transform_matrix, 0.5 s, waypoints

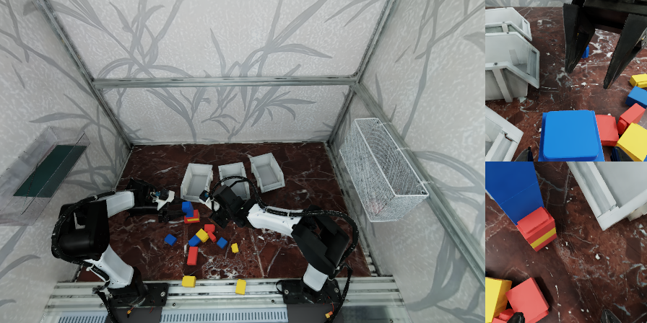R 266 46 95, 33 56 -76, 86 -51 -1, 50. L 283 169 115, 9 -95 -28, -100 -9 0, 50. Camera -109 -68 886, 63 0 -78, -2 -100 -1
right matrix: 0.391 0.858 0.332 0.266 0.647 -0.513 0.565 0.046 0.655 -0.006 -0.756 0.095; gripper: 0.050
left matrix: 0.031 -0.995 0.090 0.283 -0.281 -0.095 -0.955 0.169 0.959 0.005 -0.283 0.115; gripper: 0.050

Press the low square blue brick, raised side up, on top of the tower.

right matrix: 0.687 0.610 0.394 0.255 0.523 -0.792 0.314 0.031 0.504 -0.010 -0.864 0.104
left matrix: 0.029 -0.995 0.096 0.282 -0.282 -0.100 -0.954 0.169 0.959 0.000 -0.283 0.117; gripper: 0.051
